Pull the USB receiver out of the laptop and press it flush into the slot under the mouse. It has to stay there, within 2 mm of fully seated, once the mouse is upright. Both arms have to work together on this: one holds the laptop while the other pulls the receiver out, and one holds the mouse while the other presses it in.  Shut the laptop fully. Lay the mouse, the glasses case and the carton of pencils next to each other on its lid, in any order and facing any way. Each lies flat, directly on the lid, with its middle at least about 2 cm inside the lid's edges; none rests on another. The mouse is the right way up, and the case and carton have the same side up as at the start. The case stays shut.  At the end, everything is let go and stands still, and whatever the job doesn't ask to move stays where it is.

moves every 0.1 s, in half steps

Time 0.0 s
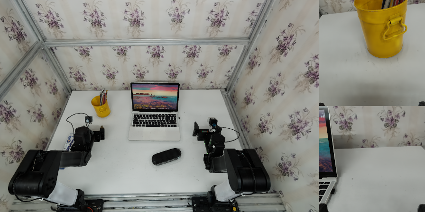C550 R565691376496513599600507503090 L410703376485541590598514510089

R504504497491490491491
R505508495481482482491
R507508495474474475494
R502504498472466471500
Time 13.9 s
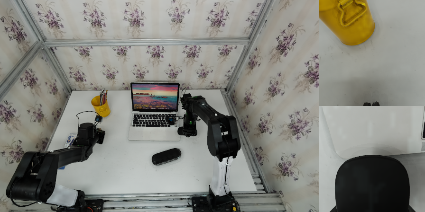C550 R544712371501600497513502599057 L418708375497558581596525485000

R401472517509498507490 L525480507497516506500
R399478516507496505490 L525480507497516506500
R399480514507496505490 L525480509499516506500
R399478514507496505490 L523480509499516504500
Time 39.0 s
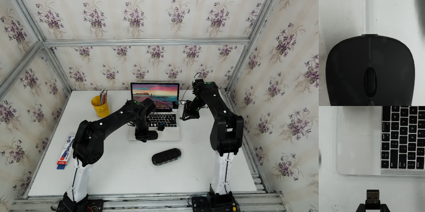C550 R536692380458591499500501600014 L485707362515599497501497400056

R443466449501488538490 L541418488523496428490
R443466449501488538490 L541414486522496426490
R440466447501488536490 L541408486524496424490
R440466446501488536490 L543400488526496424490
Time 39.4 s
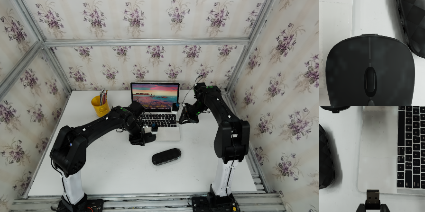C550 R529686370444583496497503600014 L483703355539592500506497400056

R440464446501488538490 L543398486524498424490
R442464445499488538490 L540398484524498424490
R442464445499490538490 L538396483524498424490
R444464445499490538490 L534396479524500426490
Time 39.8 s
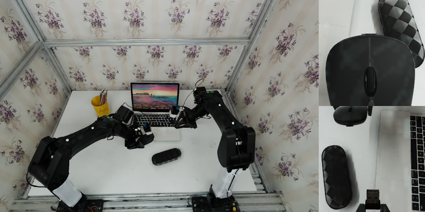C550 R524681362433574493493503600014 L484698350559580504511497401056

R444462443499490538490 L534390479526500426490
R444460445497490539490 L532388480526500424490
R444460447497490539490 L527386478526500424490
R444462445495492539490 L525384476528500424490
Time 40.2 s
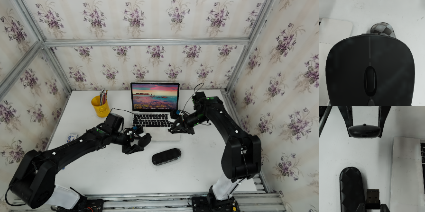C550 R516675350422561489488502599014 L484692343580559509516494401056

R446462445495492539490 L523380473528500426490
R446460445495494539490 L520376471530502425490
R447458449495494539490 L516374470530502425490
R445458449495494539490 L514372468532500425490
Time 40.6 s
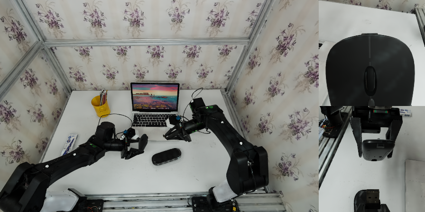C550 R510670339413548485485502599014 L484686338592536515519490402056

R442464457494494533490 L510372466533500429490
R441472468496496527490 L508370469535500433490
R447478479497496521490 L506372469536502439490
R463484497498498516490 L506384473536504453490
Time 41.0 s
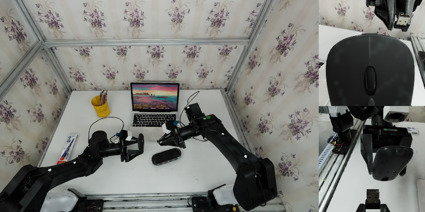C550 R503666331409538482482503598014 L484680336597514520522488403056

R466490505500500512490 L504398471533504459490
R467496507499500508490 L502412471529502464490
R464500501499498506490 L500424470526502466490
R466498505 L499430474526500470490
